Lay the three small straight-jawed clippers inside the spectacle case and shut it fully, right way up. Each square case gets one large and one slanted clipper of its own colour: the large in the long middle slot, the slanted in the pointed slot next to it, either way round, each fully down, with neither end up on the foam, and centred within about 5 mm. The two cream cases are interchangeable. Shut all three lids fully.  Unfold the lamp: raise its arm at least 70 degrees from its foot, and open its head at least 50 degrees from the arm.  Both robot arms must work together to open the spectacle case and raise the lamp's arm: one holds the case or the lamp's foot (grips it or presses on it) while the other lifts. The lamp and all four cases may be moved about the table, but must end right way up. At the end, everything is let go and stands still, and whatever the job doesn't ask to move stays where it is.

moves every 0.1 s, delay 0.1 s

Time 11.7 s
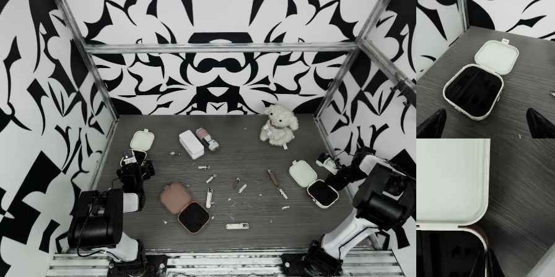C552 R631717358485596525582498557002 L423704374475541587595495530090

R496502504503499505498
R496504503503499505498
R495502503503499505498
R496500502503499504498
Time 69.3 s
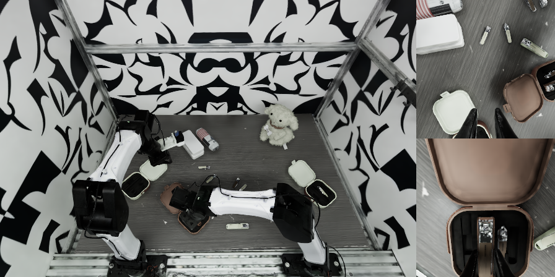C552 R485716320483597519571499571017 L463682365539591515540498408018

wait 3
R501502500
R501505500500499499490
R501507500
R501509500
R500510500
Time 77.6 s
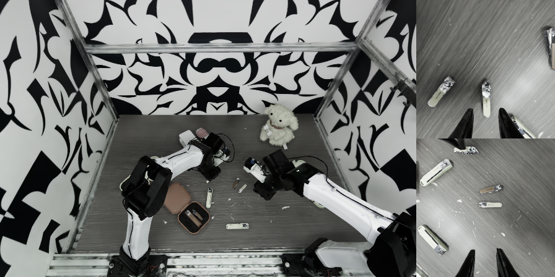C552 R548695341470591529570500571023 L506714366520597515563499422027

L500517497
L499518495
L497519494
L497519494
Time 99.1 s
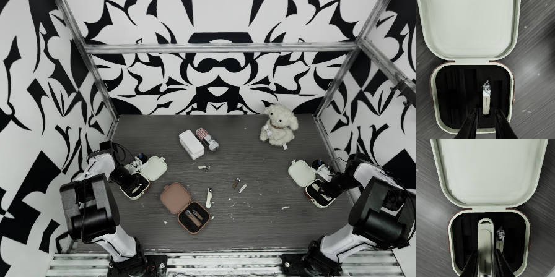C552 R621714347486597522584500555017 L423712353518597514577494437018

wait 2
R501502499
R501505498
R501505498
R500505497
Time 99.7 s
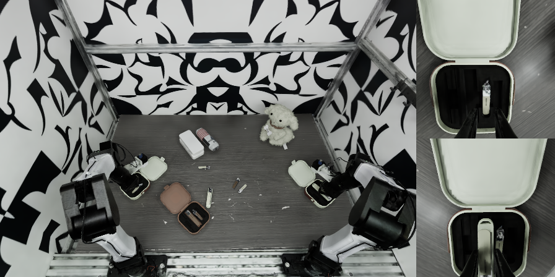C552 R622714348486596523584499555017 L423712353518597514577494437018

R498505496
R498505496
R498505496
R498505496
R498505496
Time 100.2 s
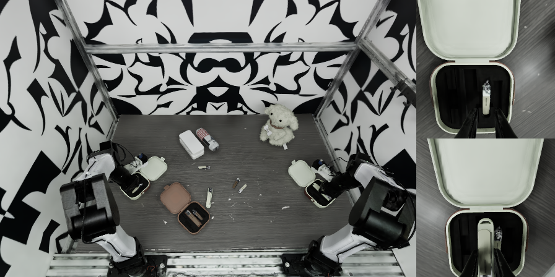C552 R622715348486596523583499555017 L423712353518597514577494437018

R498504497
R499502498
hold
hold
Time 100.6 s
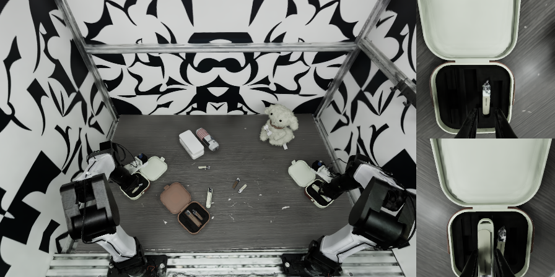C552 R621715347486597522583500555017 L423712353518597514577494437018

hold
R500504500
R501506500498500501490
R501508500
R501508501
R502506502499500500490
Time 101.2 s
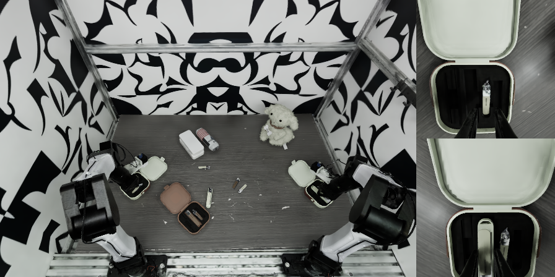C552 R621718346484597520583502555017 L423712353518597514577494437018

R501507502
R501507501
R501507501
R501507501
R501507501
R501507501
R501507501
R501507501
R501507501
R501507501
R501507501
R501507501
R501507501
R501507501
R500502501
R499497501500499499490
R499492501
R499488500501500498490
R500488501
R500488501
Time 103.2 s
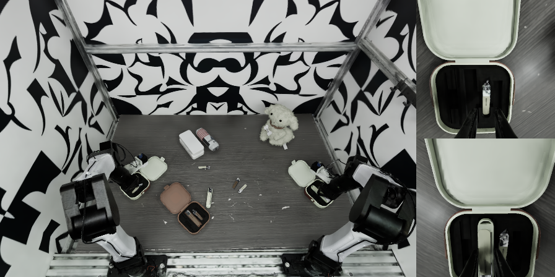C552 R621717347484597521584502555017 L423712353518597514577494437018

R501489501
R501490501
R501492502
R502494502
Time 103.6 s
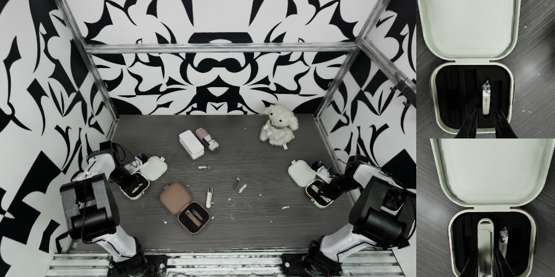C552 R621715346485597521584500555017 L423712353518597514577494437018

R501497503
R501498502
R500499502
hold
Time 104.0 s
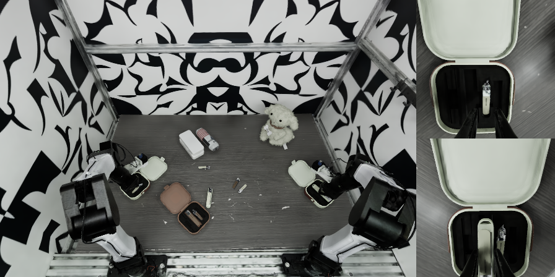C552 R621715347486597521584500555017 L423712353518597514577494437018

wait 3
R500502500
R500505500499499501490
R500507501
R500509501
R500511500498499502490
R500513500497499502490
R500515500497499503490
R500514500497499502490
R500511501
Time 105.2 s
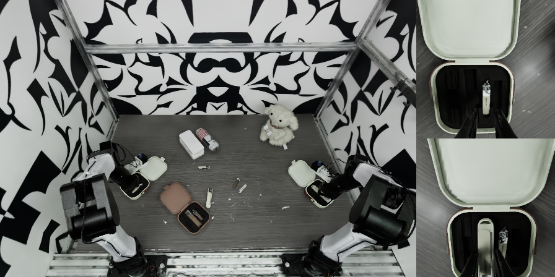C552 R621717346485597519584503555017 L423712353518597514577494437018

R500509501
R501508501
R501508501
R500508500
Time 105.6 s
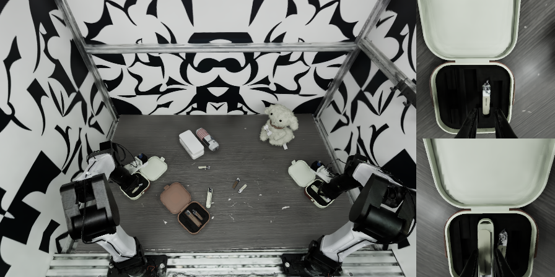C552 R621717347485597519584502555017 L423712353518597514577494437018

R500508501
R500506500
R500504500
hold
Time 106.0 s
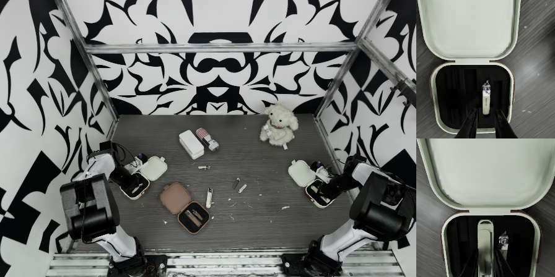C552 R621719347484597518584503555017 L423712353518597514577494437018

hold
hold
hold
R499500499500500501514
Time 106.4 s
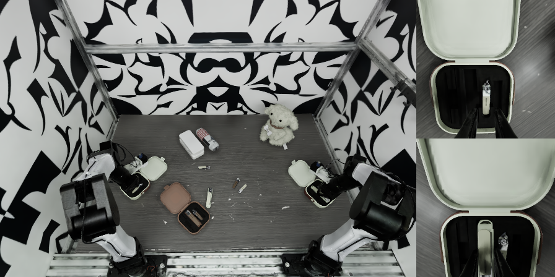C552 R621719347484597518583503555017 L423712353518597514577494437018

R499500499500500501507
R500500499500501501505
hold
hold
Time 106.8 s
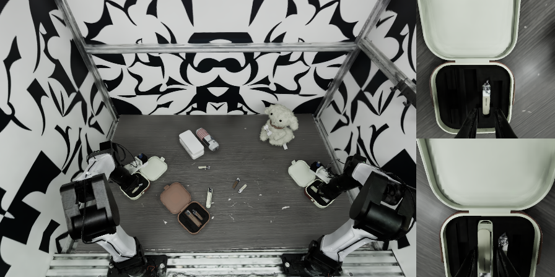C552 R621719347484597518583503555024 L423712353518597514577494437018

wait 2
R499489500
R499478500
R492469504498500499500
R486464508497500497500
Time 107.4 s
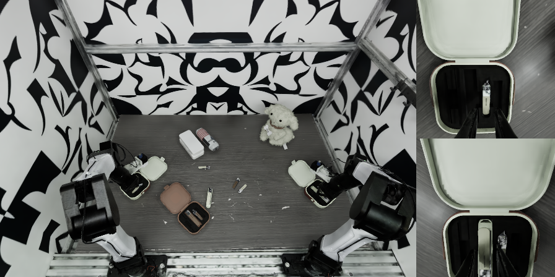C552 R622716348484597518583504555024 L423712353518597514577494437018

R474471512493500494500
R467480514489501491500
R466489514487503489500
R468494514485505488495
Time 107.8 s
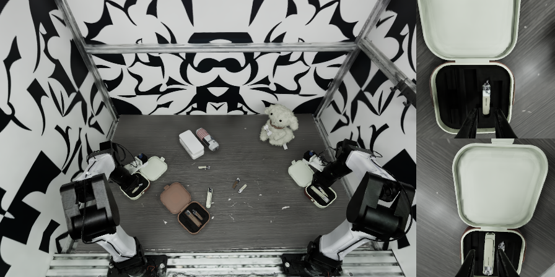C552 R609708357490599512580501560023 L423712353518597514577494437018

R474498512484507488495
R479498509486507488500
R485497505488507489500
R489499501490506490500
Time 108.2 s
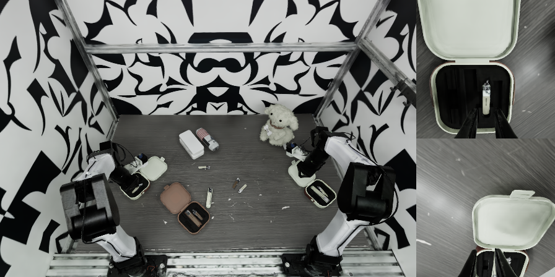C552 R600707363498600501581501559019 L423712353518597514577494437018

R492501501491505491500
R494502500492504492500
R496502500493503493500
R497501499495503494500
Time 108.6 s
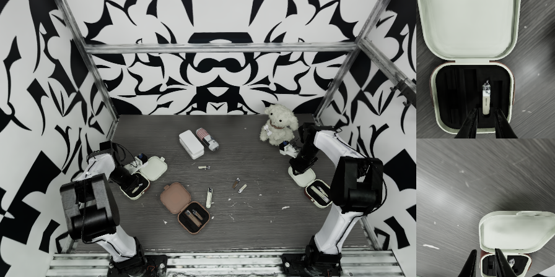C552 R597708365502600495582501557019 L423712353518597514577494437018

R497500499495502494500
R496500499496502495500
R496500501496501495500
R497500499496501495500
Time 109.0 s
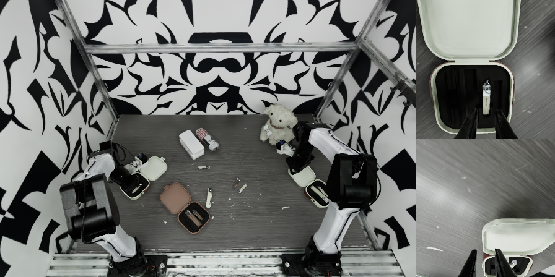C552 R594709366504600493583501556019 L423712353518597514577494437018

R500500498497501495500
R502499496497501496500
R503499496497501496500
R503499496498500496500
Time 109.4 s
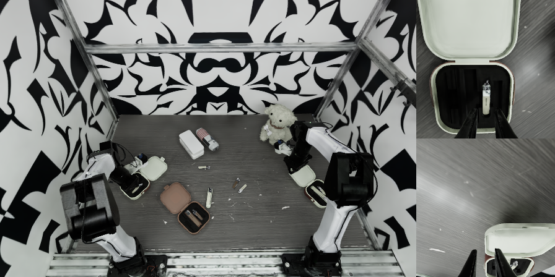C552 R593709367505600491583501556019 L423712353518597514577494437018

R503499497498500496500
R503499497498500497500
R502500498
hold
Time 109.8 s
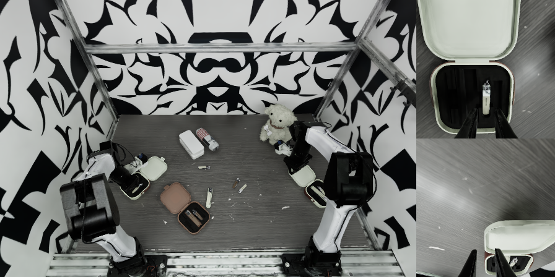C552 R594709366508599490583499555019 L423712353518597514577494437018

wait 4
R500504499
R501507498
R502509497
R502511497
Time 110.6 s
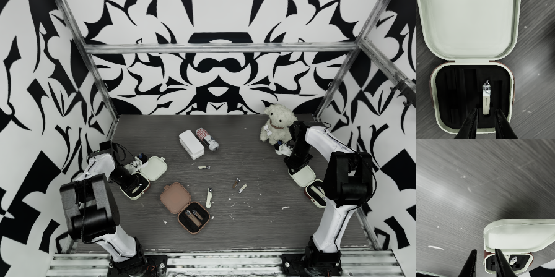C552 R594710365508599489583499555019 L423712353518597514577494437018

R502512497
R502512499
R503512499
R503509499
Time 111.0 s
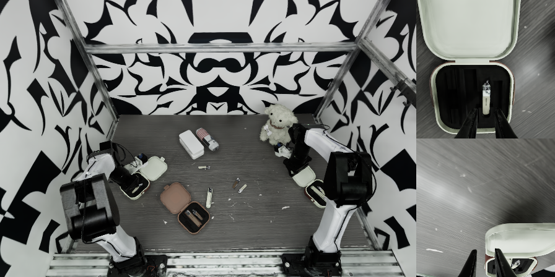C552 R594712365508599489583499555019 L423712353518597514577494437018

R502507500
R502506499
R503505499
R502505499
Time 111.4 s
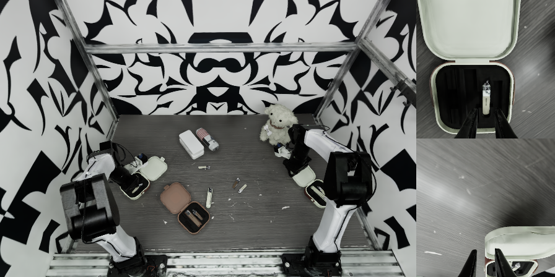C552 R594713365508599490583499555019 L423712353518597514577494437018

R502505498
R502504499
R502503499
R501500501
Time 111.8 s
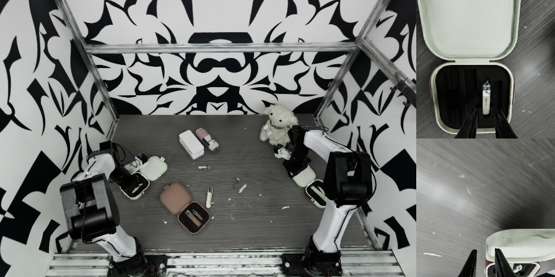C552 R594714364508599489583499556019 L423712353518597514577494437018

hold
hold
hold
R501502500
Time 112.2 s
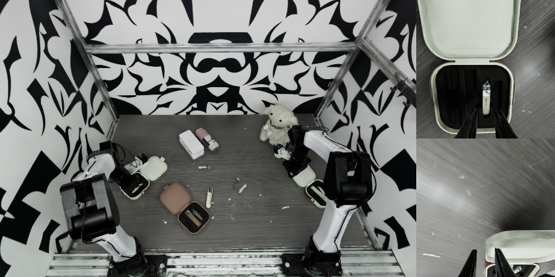C552 R594714365508599490583499556019 L423712353518597514577494437018

R501505501
R500506501
R500505500
R501504500
R500503499499500500480
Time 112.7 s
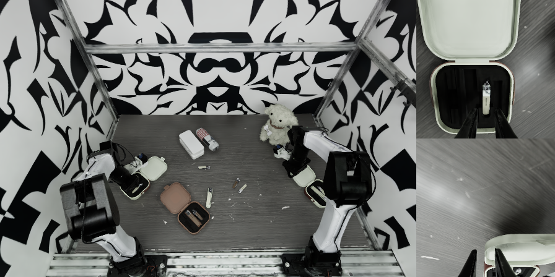C552 R594715365508599490583499556019 L423712353518597514577494437018

R501502499499500500480
R500502499499500500494
R500502499
R500502499
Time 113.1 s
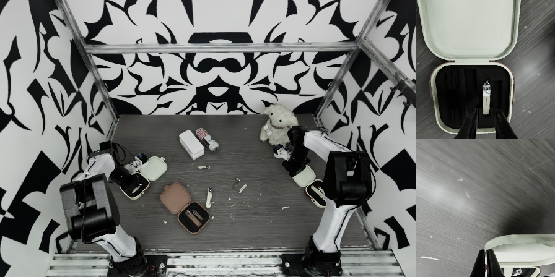C552 R594715365508599490583499556002 L423712353518597514577494437018

R500502499
R501502499
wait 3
R501496498506500505498
R502491496513500509498
R503486495519500513498
R500478500525500516498
R497475507528499518499
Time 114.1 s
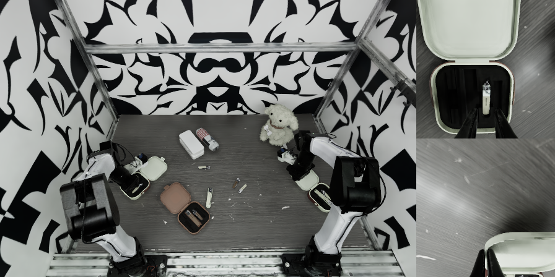C552 R598715360500600499584500555002 L423712353518597514577494437018

R495473509529499518499
R495474509529498518499
R496475507529498518499
R496477505529497518499
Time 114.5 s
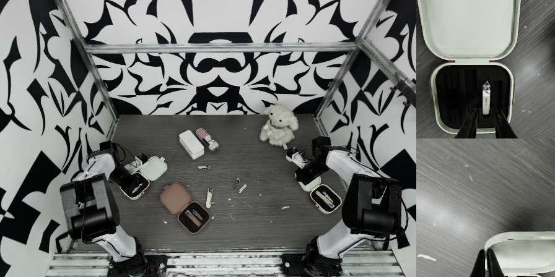C552 R599710358483595526585501553002 L423712353518597514577494437018

R496478503529497518499
R497480502528497518499
R498481501528496518499
R499482499527496517499
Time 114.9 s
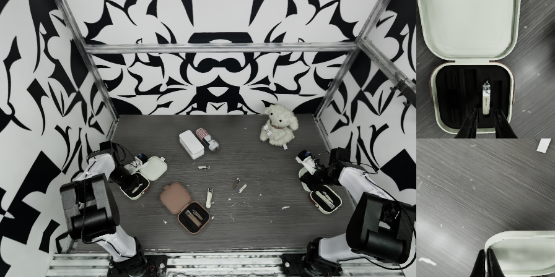C552 R601706357467581549585502553002 L423712353518597514577494437018

R499483497527496516499
R500484495527497516499
R500486494527497515499
R501488493525497514499
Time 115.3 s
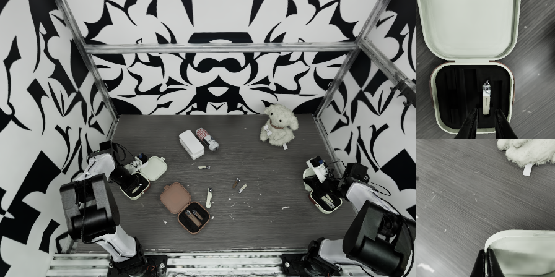C552 R602703355457562565585503553002 L423712353518597514577494437018

R500490493521497512499
R500492494518497510499
R499493495516497509499
R500495494515497509499
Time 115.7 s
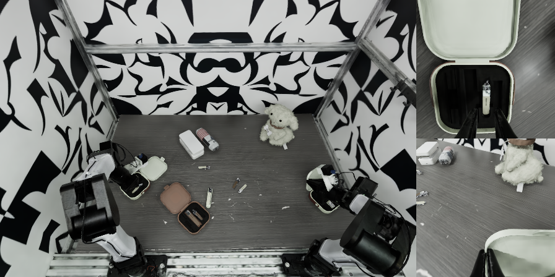C552 R604701352450542575584503554002 L423712353518597514577494437018

R500496493515498508499
R499496494512498507499
R497497496507499504499
R497498499503499501499
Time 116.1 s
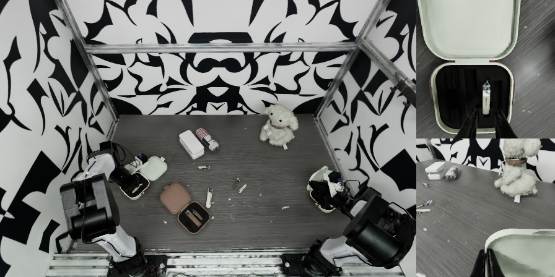C552 R605700351447528580583502555002 L423712353518597514577494437018

R497499500
R498499500
R498499500
R498499500
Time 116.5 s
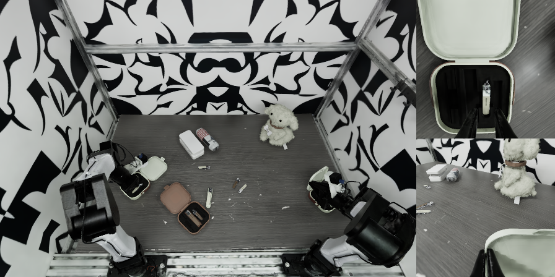C552 R605700351446527580583502555002 L423712353518597514577494437018

R498499500
R498499500
R498499500
R498499500
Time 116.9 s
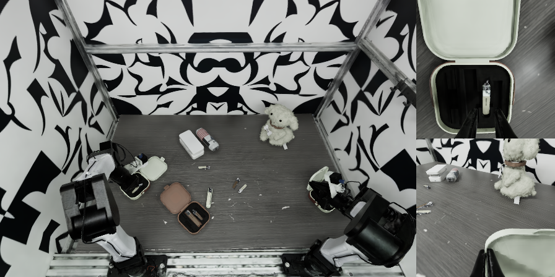C552 R605700351447527580583502555002 L423712353518597514577494437018

hold
hold
hold
hold
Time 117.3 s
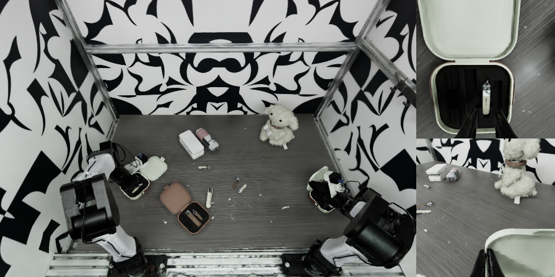C552 R605700351447528580583502555003 L423712353518597514577494437018

R499499499501500500515
R499499500501500500515
R500499500501500500511
R503496502
R504495503503499498500
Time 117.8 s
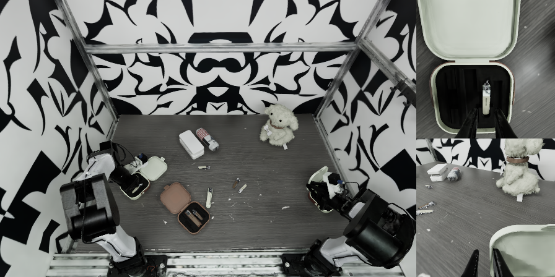C552 R604701350446528579583505555015 L423712353518597514577494437018

R503495503503499498500
R505486500500500497500
R506478497498500496500
R504477496491500492500
